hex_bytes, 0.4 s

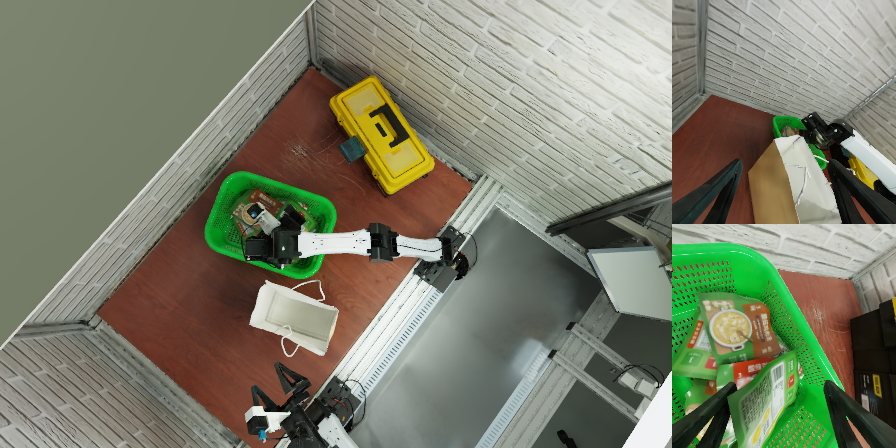R -168 1291 248, -16 73 66, 72 -37 59, 87. L -156 1051 -174, -60 21 77, 63 -47 62, 88. Camera 1443, 0 98 17, 100 0 0

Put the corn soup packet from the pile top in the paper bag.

81A8927B57D780F89800F800800800800800800000
